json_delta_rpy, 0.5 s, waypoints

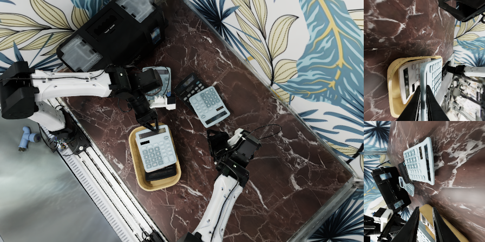R 407 -70 106, 16 70 -70, -25 -66 -71, 25. L 267 70 123, -9 -73 -67, -20 -65 73, 12. Camera 239 -108 923, 14 17 -97, 77 -64 0

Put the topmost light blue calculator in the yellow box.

{"right": {"position": {"x": 18.2, "y": 1.5, "z": 4.8}, "rotation": {"roll": 3.2, "pitch": -3.1, "yaw": 1.8}, "grip": 0.28}, "left": {"position": {"x": -14.8, "y": -5.7, "z": 14.6}, "rotation": {"roll": -2.9, "pitch": -2.4, "yaw": -2.0}, "grip": 0.00}}
